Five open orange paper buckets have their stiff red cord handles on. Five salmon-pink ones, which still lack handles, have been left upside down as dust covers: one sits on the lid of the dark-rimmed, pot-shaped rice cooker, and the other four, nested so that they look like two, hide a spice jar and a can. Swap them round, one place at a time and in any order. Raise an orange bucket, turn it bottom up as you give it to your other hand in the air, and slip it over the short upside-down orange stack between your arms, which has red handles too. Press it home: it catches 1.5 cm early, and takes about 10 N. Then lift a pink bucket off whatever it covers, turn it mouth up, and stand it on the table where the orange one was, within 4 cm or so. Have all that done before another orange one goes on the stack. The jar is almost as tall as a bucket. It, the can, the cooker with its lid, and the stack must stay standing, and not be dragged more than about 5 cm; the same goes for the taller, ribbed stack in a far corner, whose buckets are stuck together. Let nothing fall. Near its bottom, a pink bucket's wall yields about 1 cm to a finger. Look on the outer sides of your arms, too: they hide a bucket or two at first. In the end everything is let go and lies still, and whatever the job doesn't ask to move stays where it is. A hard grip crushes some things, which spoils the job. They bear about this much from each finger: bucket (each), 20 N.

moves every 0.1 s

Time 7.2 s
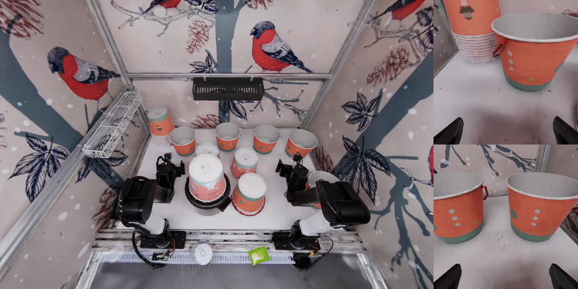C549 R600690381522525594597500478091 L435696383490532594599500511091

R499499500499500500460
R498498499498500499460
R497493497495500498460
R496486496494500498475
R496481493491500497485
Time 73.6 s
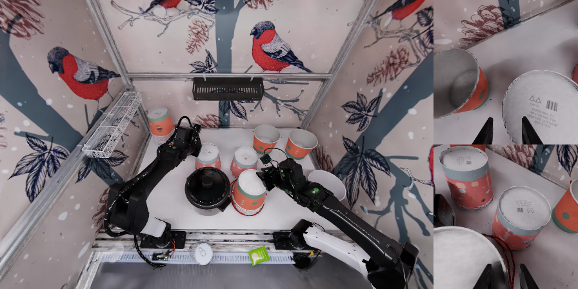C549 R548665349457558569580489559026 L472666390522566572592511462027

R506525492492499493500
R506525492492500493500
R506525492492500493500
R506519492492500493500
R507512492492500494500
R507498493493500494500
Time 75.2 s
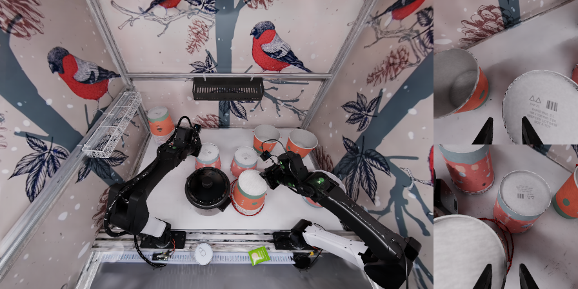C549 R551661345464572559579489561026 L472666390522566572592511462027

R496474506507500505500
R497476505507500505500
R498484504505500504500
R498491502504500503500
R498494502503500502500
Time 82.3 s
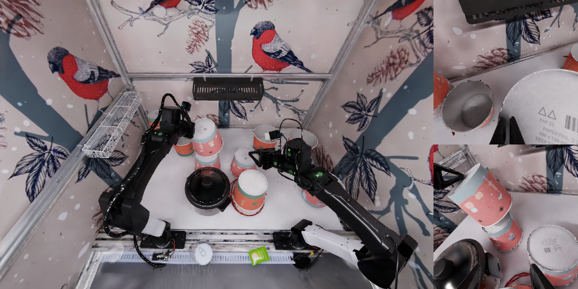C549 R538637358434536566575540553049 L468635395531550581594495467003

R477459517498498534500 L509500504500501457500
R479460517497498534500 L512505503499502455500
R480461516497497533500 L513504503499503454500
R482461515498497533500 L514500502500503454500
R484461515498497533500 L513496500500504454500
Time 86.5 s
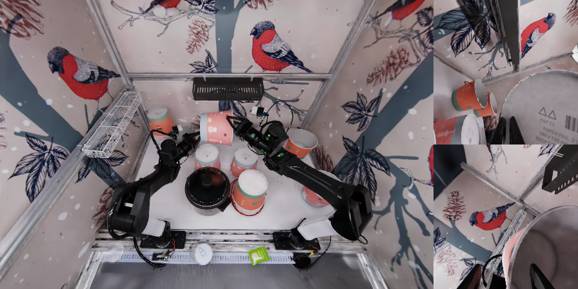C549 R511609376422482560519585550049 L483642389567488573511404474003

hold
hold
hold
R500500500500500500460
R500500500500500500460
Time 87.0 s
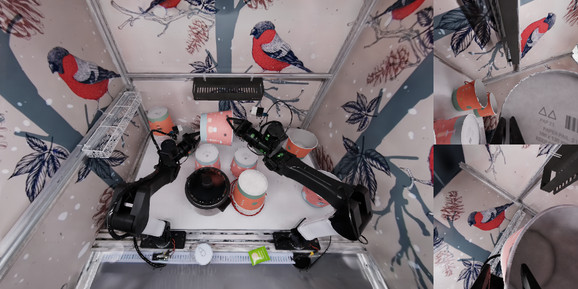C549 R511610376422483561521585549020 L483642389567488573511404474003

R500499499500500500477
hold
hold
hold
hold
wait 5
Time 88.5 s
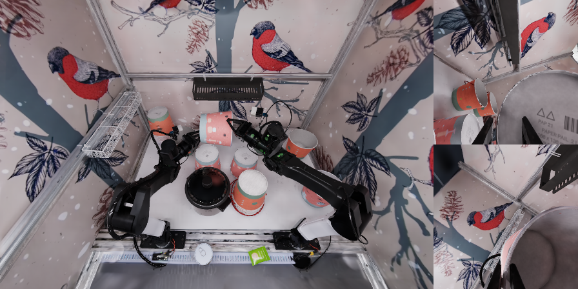C549 R511610376422484561521585549007 L483642389567488573511404474027

hold
R506498502 L495501498
R511498503 L490502497
R515499506501500498500 L479503492
R516500508502499496500 L469501487
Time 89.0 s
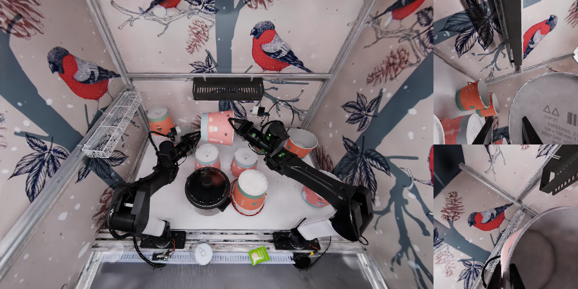C549 R513609377423484561521585549007 L478645389566489575513404475027

R510510516504498486500 L472498484
R503518522506497478500 L482492483502503499500
R494529531509496469500 L495490486502504499500
R488547539509495462500 L500492490501504499500
R485563543508494457500 L501493493
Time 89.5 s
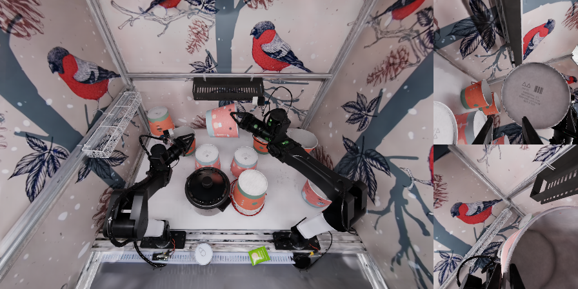C549 R514611387419498559541571558007 L472645386566489574513404474027

R486570543508493456500 L500494495
R488570540509492456500 L499494495
R489570538510491457500 L499494496
R491572536509490457500 L499494496
R492576535509489457500 L500497498
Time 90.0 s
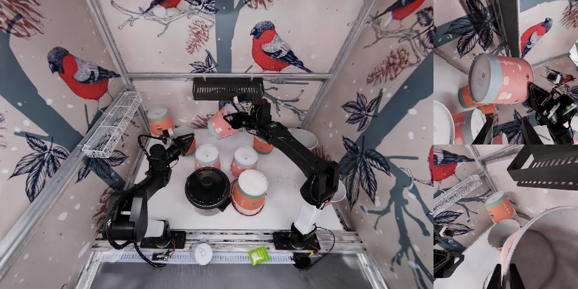C549 R507629403422530554562537569007 L472644385567488573512404473027

R494582533507489457500
R496587531506489456500
R498591527505489456500
R498594523504488456500
R497594516502487459500
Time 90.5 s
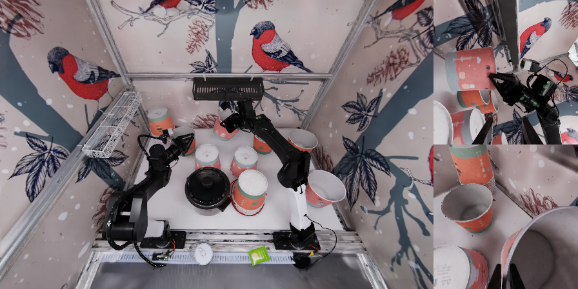C549 R503653416437559551562498579007 L472643385567488573511404473027

R497593512500487461500
R502580506498490470500
R505567502496493478500
R508552498496496485500
R505540500497497491500
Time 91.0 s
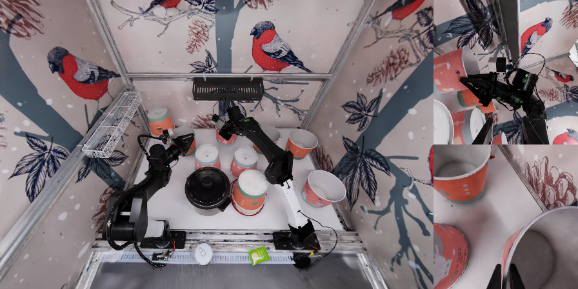C549 R503673419452575546551482584007 L472644385567488573511404474027

R503537500497498494500
R501532500498498496500
R500524501499499498500
R500514501
R499505502
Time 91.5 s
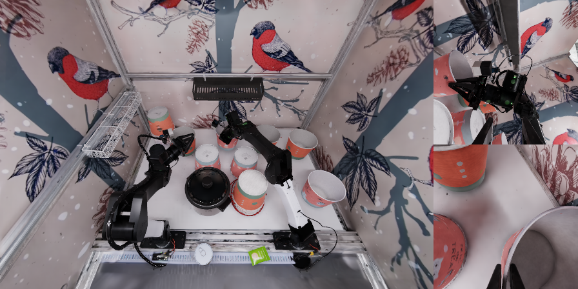C549 R503682418454578543550482585007 L472644385567488573511404474027

R500502501
R500503500
R501503500
R501502499
hold
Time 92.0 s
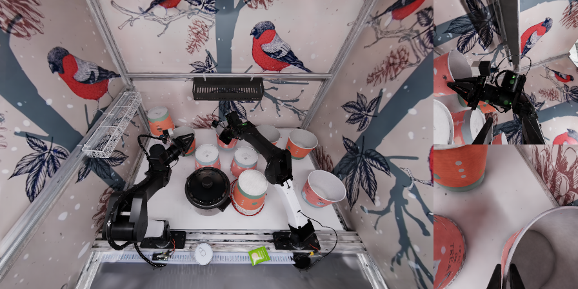C549 R503683418454578543549482585007 L472644385567488573511404474027

hold
R501498500
R501497500
R501497500
R500497500
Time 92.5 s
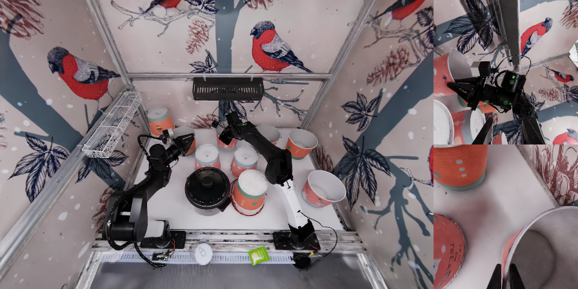C549 R503683418454578543549481585007 L472644385567488573511404474027

hold
hold
hold
R500500500500500500520 L500502503500499503500
R500500500500500500520 L501504506499498505500
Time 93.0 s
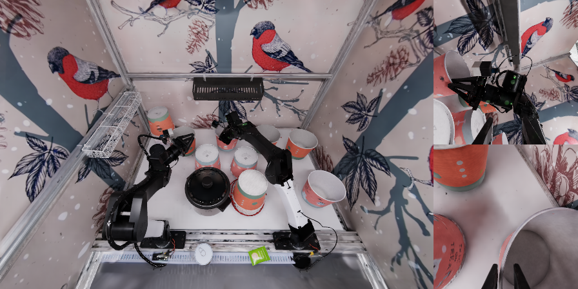C549 R503683418454578543549481585020 L472644385567489573512404475027

R500500500500500500512 L501509513498497512500
L502512520497495519500
R502494499 L502517527496493526500
R503487497 L502525531494492531500
R508471493 L502533532491492536500
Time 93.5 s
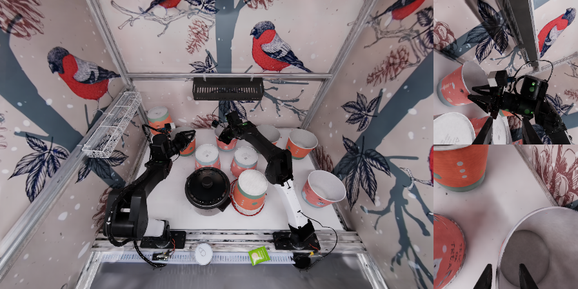C549 R503681418454577544549481585026 L472647394563506578537410477027

R512457489 L499538531490492539500
R517449482495504507500 L496539529488493541500
R522449478490509513500 L494540527488493542500
R524458473483513521500 L493539525487494544500
R525468474478517526500 L492539523486494545500
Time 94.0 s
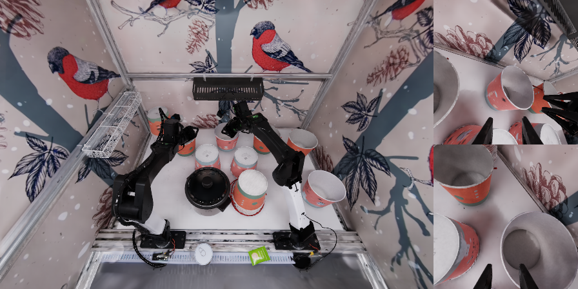C549 R509659411447572545557491582026 L471656407545541580576436489027

R522476477475519529500 L489537521486495545500
R516476480476519531500 L487536520486495545500
R514473482476519532500 L484535518485495546500
R514470481477518533500 L484533517485495546500
R514466481477518534500 L484529514486496544500
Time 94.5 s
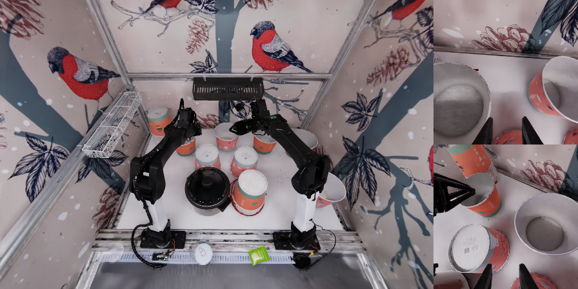C549 R519648402434562542571534562026 L469665418513566574598483498027

R514466481477518534500 L483527511487496541500
R516466483478518534500 L484521505489496533500
R516468483478517534500 L486516501491497526500
R515472485479515532500 L489509497494498517500
R514473487480513530500 L493505496496498510500
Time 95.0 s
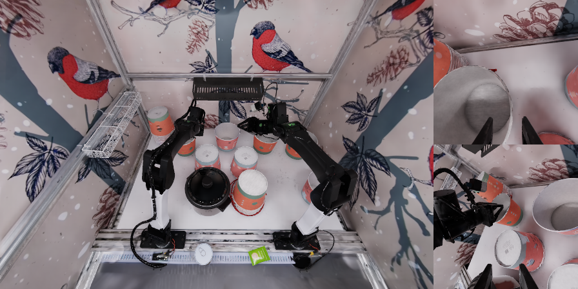C549 R527634393423544547561572533026 L465671421489573567599515500027

R510481493484510523500 L497503497498499506500
R506488496487507517500 L499502498498499504500
R502497501491504511500 L501501499499499503500
R500504503493502506500 L501502499
R500507504495501503500 L502503499
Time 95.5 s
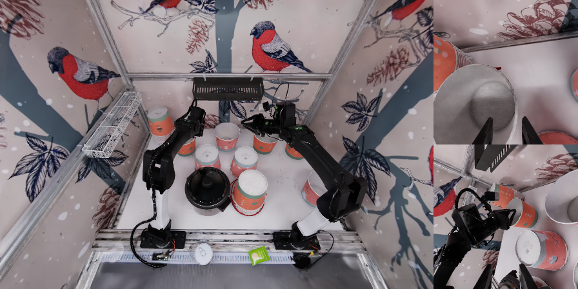C549 R529628391420535549550584521026 L464671421486573566598519500027

R501508504497501502500 L502503499
R501508504497500501500 L501502500
R501508504
R501506504
R499506503
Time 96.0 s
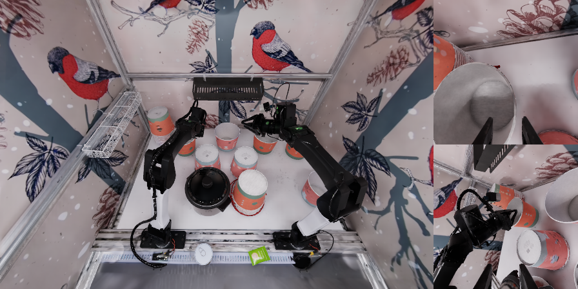C549 R530628391420534549548585519026 L464671421485574565598520500027

R499506503
R499506503
R499506503
R499506503
R500504502
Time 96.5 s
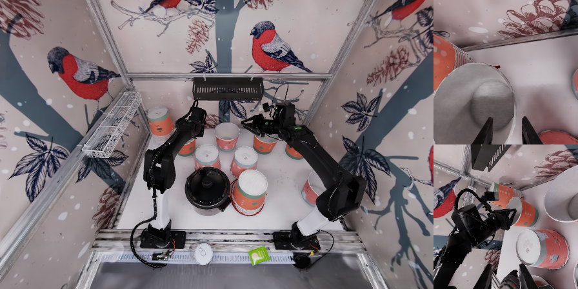C549 R530629392420535548548586518026 L464671421485574566598520500027

hold
hold
hold
L500506502500500499509
L501513505500500500509
L502525509500500500505
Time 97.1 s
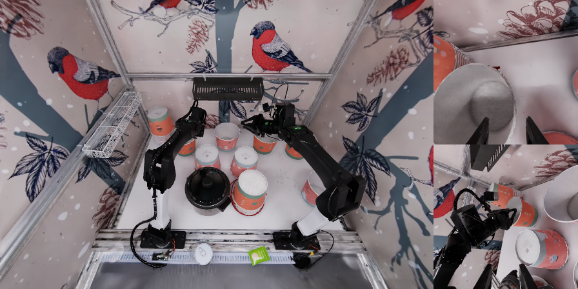C549 R530630392420535548548586518026 L465672421485573566598520501035

L503536511
L500540510
L497537509
L496528509
L495522509
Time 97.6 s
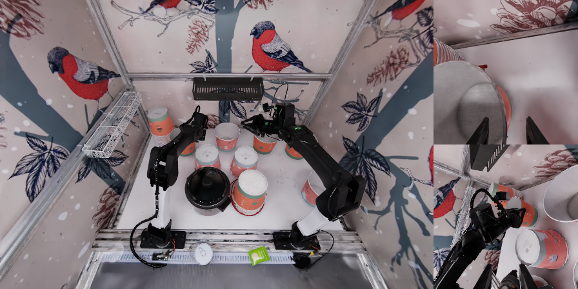C549 R530630392420535548548586518026 L466683425484574565598520500035

L495516507
L495513504
L495511501
L497511499
L496511498
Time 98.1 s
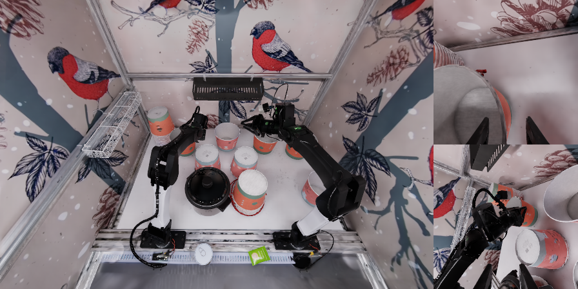C549 R530630392420535548548586518026 L465684426485573567598520501035

L496511498
L497509499
L498504500
L500503500
L501502500
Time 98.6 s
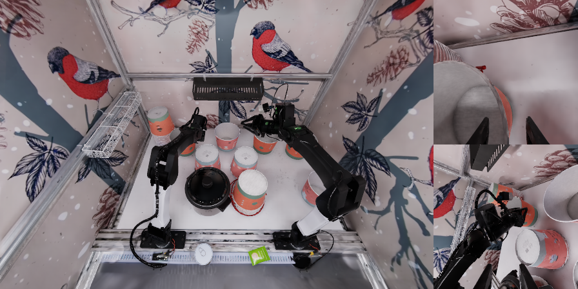C549 R530630392420535548548586518026 L464686426485574566598520500035

L500502500
L500501500
hold
hold
L500500500500500500471
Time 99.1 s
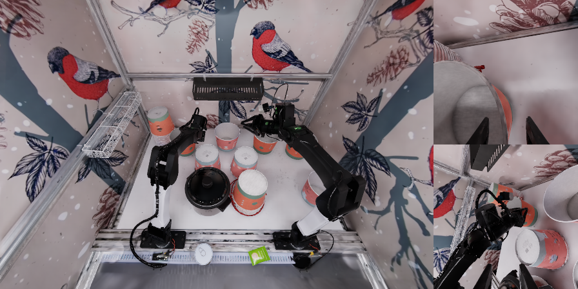C549 R530630392420535548549585518026 L464687426485574566598520500028

L500500500500500500471
L500500500500500500486
hold
hold
hold
L500500499500500500507
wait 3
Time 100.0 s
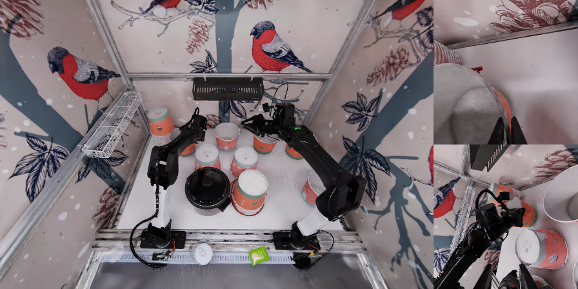C549 R530630392420535548549585518026 L464687426485574566598520500006

R500499500500501500520 L500493499
R500499500500500500520 L500485499
R500499500500501500510 L501470497503500497500
L503454495506499494500
L508434495514499485500
